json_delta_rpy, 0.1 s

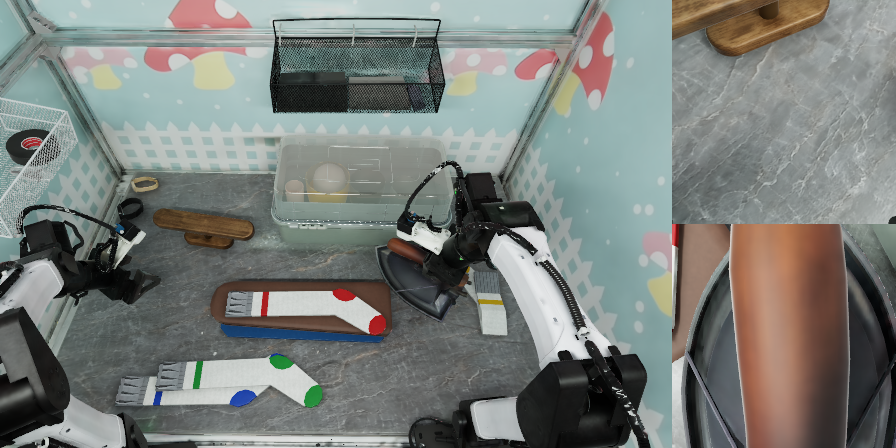R 283 -257 198, 27 23 -94, 79 -61 8, 27. L 358 349 116, 51 -41 -76, -62 -79 1, 90. Camera -114 -30 871, 61 -6 -79, -7 -100 2

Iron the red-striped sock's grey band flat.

{"right": {"position": {"x": -1.2, "y": 14.9, "z": 0.4}, "rotation": {"roll": -0.1, "pitch": -0.1, "yaw": 3.0}, "grip": 0.00}}
